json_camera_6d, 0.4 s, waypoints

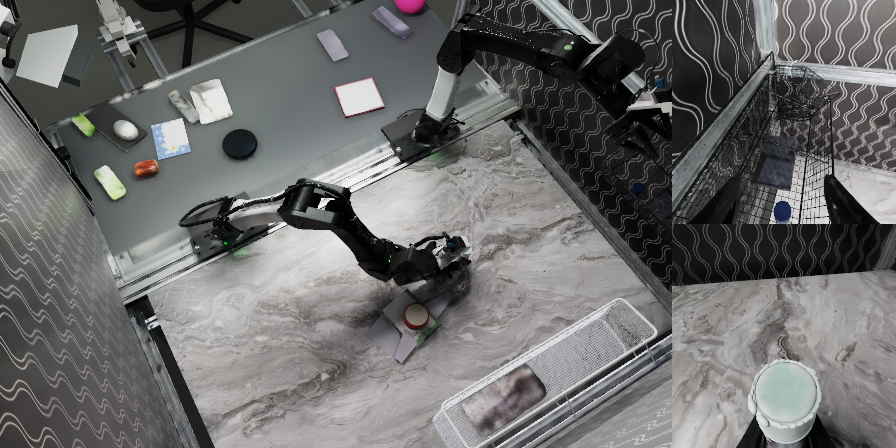R 317 85 1477, 90 -17 41, 35 84 -42, 24. L 628 -158 1151, 67 74 -8, -72 62 -32, 60. Camera 1390, 0 -46 -89
{"right": {"position": [0.317, 0.085, 1.477], "rotation": [0.271, -0.517, -0.812, 0.352, 0.838, -0.416], "gripper": 0.024}, "left": {"position": [0.628, -0.158, 1.151], "rotation": [0.187, -0.268, -0.945, -0.717, 0.621, -0.318], "gripper": 0.060}}

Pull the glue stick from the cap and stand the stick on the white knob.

{"right": {"position": [0.318, 0.085, 1.477], "rotation": [0.270, -0.517, -0.812, 0.352, 0.838, -0.416], "gripper": 0.039}, "left": {"position": [0.567, -0.191, 1.165], "rotation": [0.197, -0.262, -0.945, -0.719, 0.617, -0.321], "gripper": 0.060}}
